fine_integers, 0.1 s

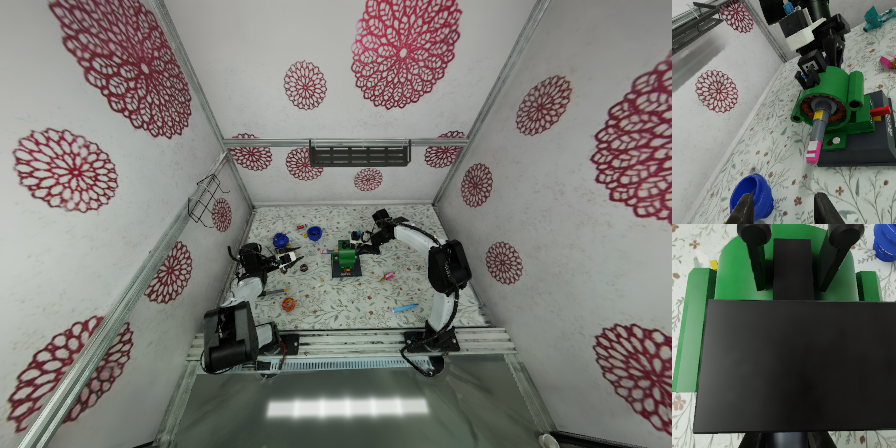R 354 -53 108, 1 64 -77, 100 3 3, 22. L 296 210 185, 49 -86 -14, -75 -33 -58, 35. Camera -137 65 878, 65 -1 -76, -2 -100 0
35446,-5285,10835,-17890,-18632,-6819,2179,29637,21017,18526,14582,-16276,18479,3499

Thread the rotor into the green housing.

35471,-5272,10846,-17885,-18636,-6837,0,30332,20210,18178,10145,-19351,20913,3409
